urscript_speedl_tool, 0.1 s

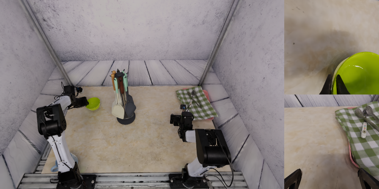R 258 824 538, 4 50 87, 100 -1 -5, 89. L -432 846 666, 23 82 53, 96 -29 2, 7. Camera 891, 0 74 67, 100 0 0

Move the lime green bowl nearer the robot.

speedl(in_tool([0.000, 0.000, 0.000, 0.00, 0.00, 0.00]), a=5) # right
rq_move(0) # right
speedl(in_tool([-0.098, -0.006, -0.104, -0.02, 0.00, 0.06]), a=5) # left
rq_move(255) # left
